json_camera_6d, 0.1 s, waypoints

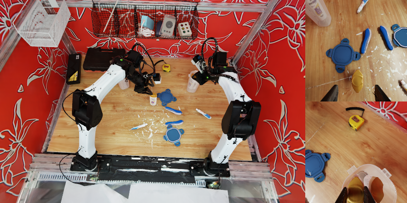R 244 -145 939, -41 -8 91, 78 -54 30, 25. L -8 -66 884, 63 43 64, -15 89 -44, 49. Camera 908, 1 -48 -88
{"right": {"position": [0.244, -0.145, 0.939], "rotation": [-0.467, -0.835, -0.290, 0.783, -0.543, 0.304], "gripper": 0.025}, "left": {"position": [-0.008, -0.066, 0.884], "rotation": [0.759, -0.181, -0.625, -0.152, 0.885, -0.440], "gripper": 0.049}}

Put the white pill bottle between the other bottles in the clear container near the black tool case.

{"right": {"position": [0.244, -0.144, 0.939], "rotation": [-0.470, -0.834, -0.289, 0.787, -0.544, 0.292], "gripper": 0.000}, "left": {"position": [-0.006, -0.059, 0.893], "rotation": [0.763, -0.192, -0.618, -0.164, 0.866, -0.472], "gripper": 0.050}}
